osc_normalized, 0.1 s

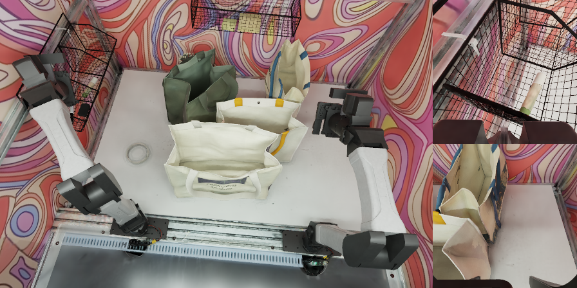R 331 -297 245, 76 1 -66, 2 -100 0, 65. L 318 531 300, 70 31 -64, 32 -94 -9, 8. Camera -155 27 961, 48 3 -88, 9 -100 1

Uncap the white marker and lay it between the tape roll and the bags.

[0.000, 0.029, 0.127, 0.013, -0.102, 0.050, -0.74, -0.009, -0.064, 0.096, -0.031, -0.011, 0.011, 1.00]
